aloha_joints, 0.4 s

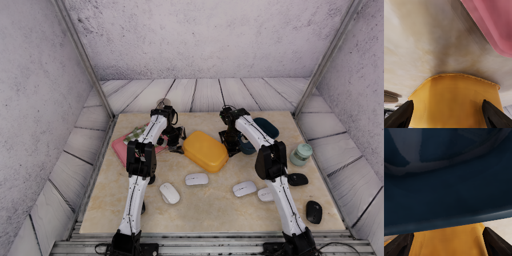R joints 22 148 140 -81 -5 95, 465 -113 40, 0 7 -100, -96 -27 -2, 85. L joints -12 147 136 -75 29 -97, 482 119 48, -4 -49 -87, 99 -11 2, 85. Camera -131 65 885, 66 1 -75, 0 -100 -1
[-0.204, 2.571, 2.373, -1.303, 0.507, -1.687, 1.00, 0.382, 2.582, 2.449, -1.415, -0.086, 1.662, 0.99]

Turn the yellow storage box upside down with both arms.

[-0.205, 2.566, 2.364, -1.291, 0.503, -1.700, 1.00, 0.383, 2.592, 2.483, -1.447, -0.086, 1.663, 1.00]
